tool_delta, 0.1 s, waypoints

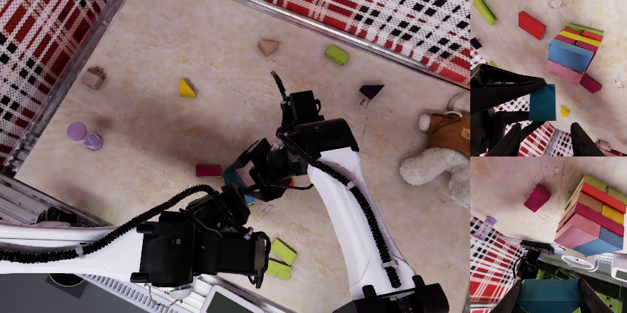R 15 626 101, -67 72 -15, 55 35 -76, 57. L -10 595 67, 26 78 57, -79 51 -33, 51. Camera 766, 1 97 23, 100 -1 0

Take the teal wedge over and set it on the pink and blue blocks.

R501501502500499499496 L500494518500501500499
